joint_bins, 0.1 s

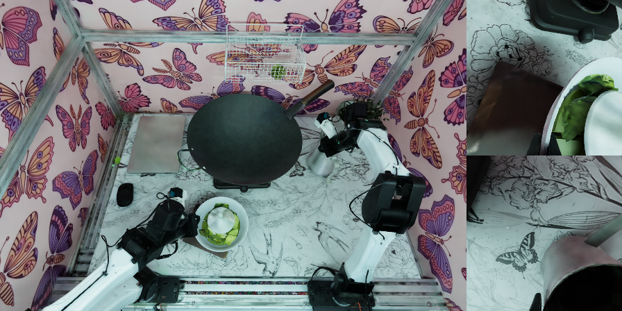R joints -4 116 101 -55 -17 -30, 471 -289 141, 35 28 -89, 50 -86 -8, 5. L joints -34 42 24 -28 3 -40, 198 158 114, 54 -44 -72, -7 -87 48, 5. Camera -92 47 937, 55 0 -84, 2 -100 2

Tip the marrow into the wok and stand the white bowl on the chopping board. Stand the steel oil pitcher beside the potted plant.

128 129 129 127 129 128 120 128 128 128 128 128 128 0
